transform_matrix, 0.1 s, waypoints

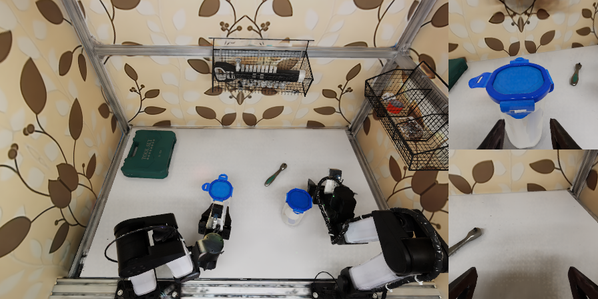R 363 -305 93, 94 -7 -34, -8 -100 -1, 95. L 241 87 117, 97 -17 -15, -18 -98 -6, 50. Camera -134 67 885, 64 1 -77, 1 -100 0
right matrix: 0.333 -0.083 0.939 0.363 -0.041 -0.996 -0.073 -0.305 0.942 -0.015 -0.336 0.093; gripper: 0.095
left matrix: 0.136 -0.184 0.973 0.241 -0.084 -0.981 -0.174 0.087 0.987 -0.059 -0.149 0.117; gripper: 0.050

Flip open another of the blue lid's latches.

right matrix: 0.333 -0.083 0.939 0.363 -0.042 -0.996 -0.073 -0.305 0.942 -0.015 -0.335 0.093
left matrix: 0.120 -0.163 0.979 0.243 -0.050 -0.986 -0.158 0.091 0.991 -0.030 -0.127 0.127
